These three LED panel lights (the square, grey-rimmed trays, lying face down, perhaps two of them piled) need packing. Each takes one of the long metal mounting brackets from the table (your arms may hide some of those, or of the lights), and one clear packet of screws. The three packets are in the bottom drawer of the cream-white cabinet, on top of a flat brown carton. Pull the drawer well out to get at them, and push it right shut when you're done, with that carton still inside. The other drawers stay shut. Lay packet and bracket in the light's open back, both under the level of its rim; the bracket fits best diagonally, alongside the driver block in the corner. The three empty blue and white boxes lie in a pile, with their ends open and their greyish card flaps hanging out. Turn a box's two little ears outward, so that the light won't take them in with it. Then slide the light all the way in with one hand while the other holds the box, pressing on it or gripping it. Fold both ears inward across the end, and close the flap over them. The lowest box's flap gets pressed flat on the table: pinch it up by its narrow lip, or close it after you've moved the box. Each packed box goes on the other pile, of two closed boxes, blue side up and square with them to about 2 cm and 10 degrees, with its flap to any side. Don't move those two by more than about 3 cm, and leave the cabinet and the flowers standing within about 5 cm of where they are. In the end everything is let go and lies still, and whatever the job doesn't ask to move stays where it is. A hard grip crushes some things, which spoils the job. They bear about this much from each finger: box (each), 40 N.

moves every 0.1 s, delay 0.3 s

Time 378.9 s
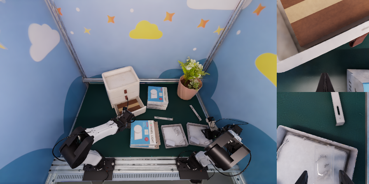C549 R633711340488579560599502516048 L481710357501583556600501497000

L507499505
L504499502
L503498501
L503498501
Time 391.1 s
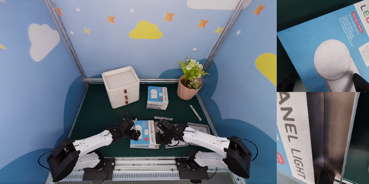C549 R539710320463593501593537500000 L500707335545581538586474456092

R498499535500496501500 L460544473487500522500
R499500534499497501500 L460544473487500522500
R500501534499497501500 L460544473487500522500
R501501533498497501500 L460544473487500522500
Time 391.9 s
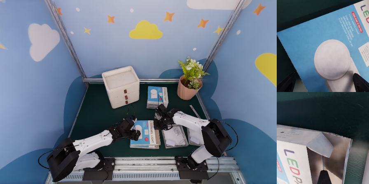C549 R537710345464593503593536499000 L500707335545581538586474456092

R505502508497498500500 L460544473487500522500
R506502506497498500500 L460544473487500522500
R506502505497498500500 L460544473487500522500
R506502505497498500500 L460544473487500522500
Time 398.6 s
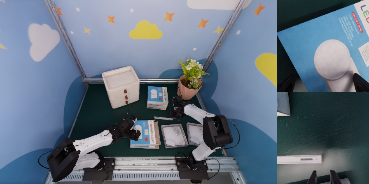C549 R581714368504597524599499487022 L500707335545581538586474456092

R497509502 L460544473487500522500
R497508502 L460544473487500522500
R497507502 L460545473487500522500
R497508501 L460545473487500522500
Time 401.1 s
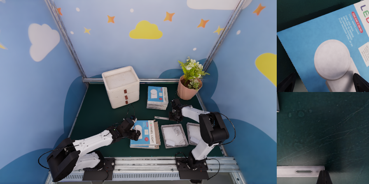C549 R580722369503597525599500487002 L500707335545581538586474456092

R503473490495500499500 L460544473487500522500
R503460488497502499500 L460545473487500522500
R503450489500504500500 L460544473487500522500
R504453482502509500500 L460545473487500522500
R506460474502513500500 L460545473487500522500
R508472464501516500500 L460544473487500522500
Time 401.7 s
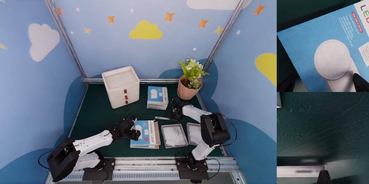C549 R580714367504597522599499486002 L500707335545581538586474456092

R511480459501518499500 L460544473487500522500
R513489453499520499500 L460544473487500522500
R514493452499520498500 L460544473487500522500
R514496453499520498500 L460544473487500522500
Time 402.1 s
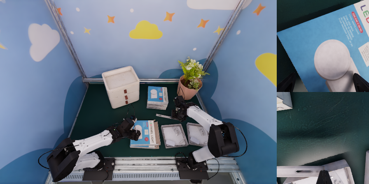C549 R581704359504597525597502475002 L500707335545581538586474456092

R515498453500520498500 L460545473487500522500
R515501454500520497500 L460545473487500522500
R515503455500519497500 L460544473487500522500
R514506459500517497500 L460545473487500522500
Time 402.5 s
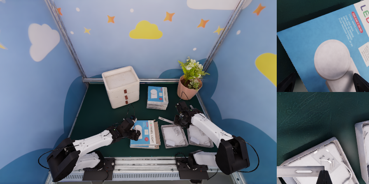C549 R584702343508597523591503458002 L500707335545581538586474456092

R514508464500515497500 L460545473487500522500
R513508470500513496500 L460544473487500522500
R511505480500510496500 L460544473487500522500
R510505485500508496500 L460545473487500522500
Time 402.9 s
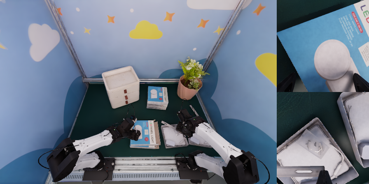C549 R586704331511597522584502446002 L500707335545581538586474456092

R510506486500508497500 L460545473487500522500
R510506486500507497500 L460544473487500522500
R509505487501506497500 L460544473487500522500
R508504489501505497500 L460545473487500522500
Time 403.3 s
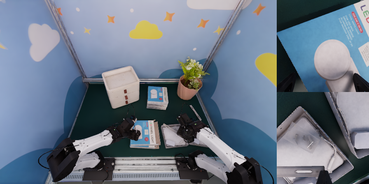C549 R587706326513597520581501441002 L500707335545581538586474456092

R508504489501505497500 L460545473487500522500
R509504489501505496500 L460545473487500522500
R509504490501505496500 L460544473487500522500
R509503492500504496500 L460545473487500522500
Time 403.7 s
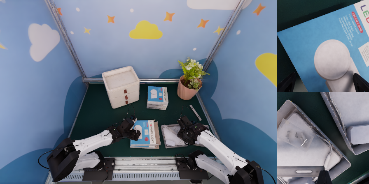C549 R587708323513597520579502438002 L500707335545581538586474456092

R508501495500504497500 L460545473487500522500
R508500496500503497500 L460545473487500522500
R507500497501502497500 L460544473487500522500
R507500497501502497500 L460545473487500522500
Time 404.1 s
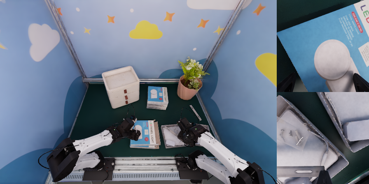C549 R588709322514597519577501437002 L500707335545581538586474456092

R507500497501502497500 L460545473487500522500
R507500497500502497500 L460544473487500522500
R505500498 L460544473487500522500
R503500499 L460545473487500522500
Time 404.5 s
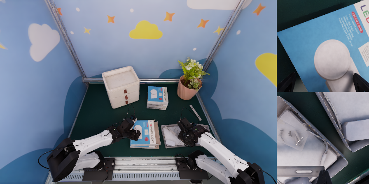C549 R588709321515597520577501436002 L500707335545581538586474456092

L460545473487500522500
L460545473487500522500
L460544473487500522500
L460544473487500522500
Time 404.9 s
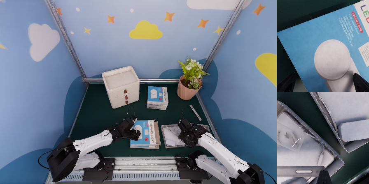C549 R590709321517597520576500435002 L500707335545581538586474456092

R499507499 L460545473487500522500
R499513499 L460545473487500522500
R499513500 L460545473487500522500
R497511504503499501500 L460545473487500522500
R495509506504499501500 L460544473487500522500
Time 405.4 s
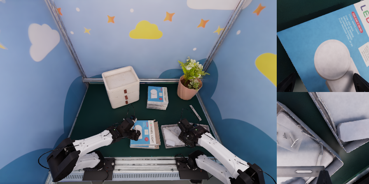C549 R590711319518597518576498435002 L500707335545581538586474456092

R496509506504499501500 L460545473487500522500
R495506506503499501500 L460544473487500522500
R496505507503500502500 L460545473487500522500
R495506507503500502500 L460545473487500522500
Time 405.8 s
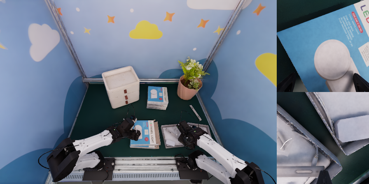C549 R591715318519597518576497435002 L500707335545581538586474456092

R496508506503499502500 L460544473487500522500
R496508506 L460544473487500522500
R496505506 L460544473487500522500
R496502507 L460545473487500522500
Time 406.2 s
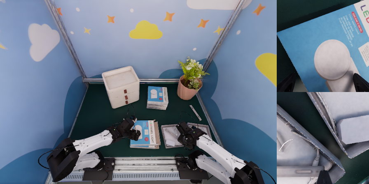C549 R590717319518597519576498435002 L500707335545581538586474456092

R496500506 L460545473487500522500
R496500505 L460544473487500522500
R497500505 L460544473487500522500
R497500505 L460544473487500522500
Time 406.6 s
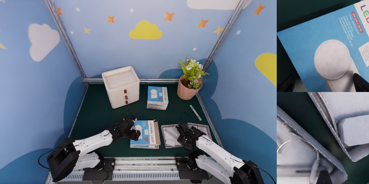C549 R590718319518596520576499435002 L500707335545581538586474456092

R497500504 L460545473487500522500
R498500502 L460545473487500522500
R498500501 L460544473487500522500
L460545473487500522500
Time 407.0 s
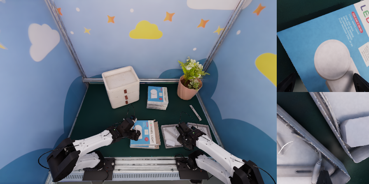C549 R590718320517596521576500435002 L500707335545581538586474456092

L460544473487500522500
L460545473487500522500
L460545473487500522500
R499500500499500500514 L460545473487500522500
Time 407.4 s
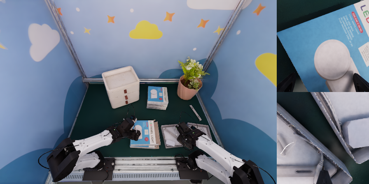C549 R590718320517596521576501435002 L500707335545581538586474456092

R499500500499500500510 L460545473487500522500
R499500500500500500507 L460544473487500522500
L460545473487500522500
L460545473487500522500
L460545473487500522500
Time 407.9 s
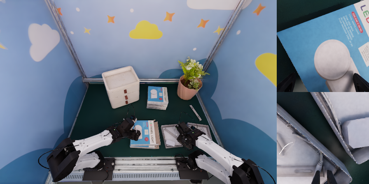C549 R590718320518596520576500435012 L500707335545581538586474456092

R502485495498499499500 L460544473487500522500
R503471491495497498500 L460544473487500522500
R502467495495492498500 L460544473487500522500
R501470500495487499500 L460545473487500522500
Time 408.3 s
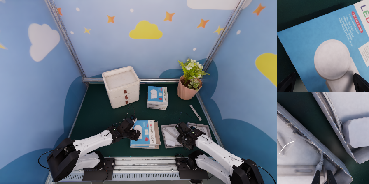C549 R590718320518596520576499435012 L500707335545581538586474456092

R502479500493483500500 L460545473487500522500
R502481502493481500500 L460544473487500522500
R502481507493477502500 L460545473487500522500
R502482510492473503500 L460545473487500522500
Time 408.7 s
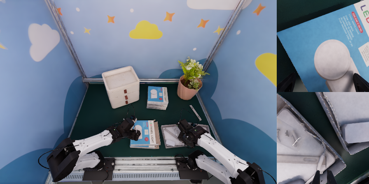C549 R589709321516597520582498443012 L500707335545581538586474456092

R505488512491472503506 L460544473487500522500
R504492512490471503506 L460544473487500522500
R504496513491470503506 L460545473487500522500
R503497514492470504500 L460544473487500522500
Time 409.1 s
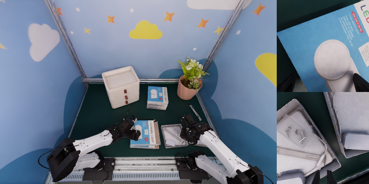C549 R591704325511598517591497459014 L500707335545581538586474456092

R503501515492473505500 L460545473487500522500
R502502516494477505500 L460544473487500522500
R501502514497483504500 L460544473487500522500
R500503512499487504505 L460545473487500522500
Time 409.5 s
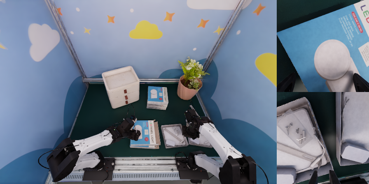C549 R593705328506600506599495484019 L500707335545581538586474456092

R500502511500489504505 L460544473487500522500
R500503511500491504500 L460545473487500522500
R500503511500492503500 L460544473487500522500
R500503512500492503500 L460544473487500522500
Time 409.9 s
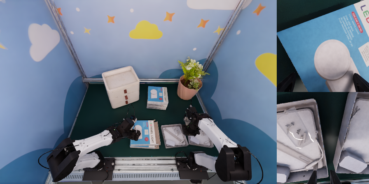C549 R594707330504600501600496498023 L500707335545581538586474456092

R500503512500493503500 L460545473487500522500
R500502510500495503500 L460544473487500522500
R500499508501497503500 L460545473487500522500
R499497507502498503500 L460544473487500522500
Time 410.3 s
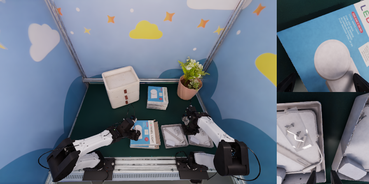C549 R595709332503600499600497506023 L500707335545581538586474456092

R499496506502499502500 L460545473487500522500
R499496506 L460544473487500522500
R499496505 L460544473487500522500
R499497504 L460545473487500522500
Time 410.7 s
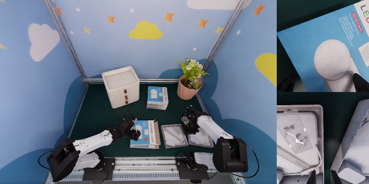C549 R595710333502600499600498509023 L500707335545581538586474456092

R499499502 L460544473487500522500
L460545473487500522500
L460545473487500522500
L460544473487500522500
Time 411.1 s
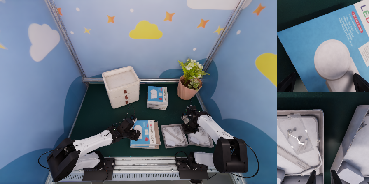C549 R595709334501600500600499509023 L500707335545581538586474456092

L460544473487500522500
R501503500 L460545473487500522500
R501506501 L460544473487500522500
R501509501 L460544473487500522500
R500511500 L460545473487500522500
R500512498 L460545473487500522500
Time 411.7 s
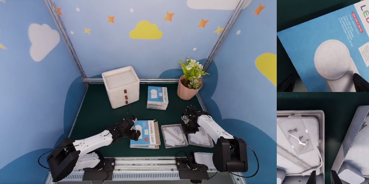C549 R595709334501600500600499509023 L500707335545581538586474456092

R500513496 L460544473487500522500
R500515494 L460545473487500522500
R500515494 L460544473487500522500
R500516494 L460544473487500522500
